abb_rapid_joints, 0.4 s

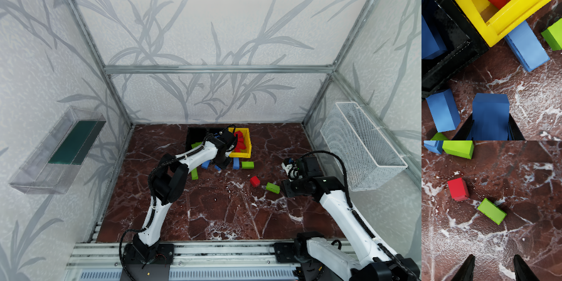R joints 7 57 44 -52 -2 -6, 229 -276 138, 41 9 -91, 21 -98 0, 41. L joints -38 126 104 -50 -4 2, 394 -2 70, 26 -14 -96, -64 -77 -7, 31. Camera -122 55 884, 64 0 -77, -1 -100 0
T_ROB_R: MoveAbsJ [6.6,56.6,44.4,-52.5,-2.3,-6.1], vmax, fine, tool0;
T_ROB_R: g_MoveTo 40.9;
T_ROB_L: MoveAbsJ [-38.4,126.2,103.7,-49.6,-3.5,1.9], vmax, fine, tool0;
T_ROB_L: g_MoveTo 30.9;

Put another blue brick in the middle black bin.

T_ROB_R: g_MoveTo 39.8;
T_ROB_L: MoveAbsJ [-33.6,140.6,134.4,-56.9,-12.6,44.1], vmax, fine, tool0;
T_ROB_L: g_MoveTo 0.0;
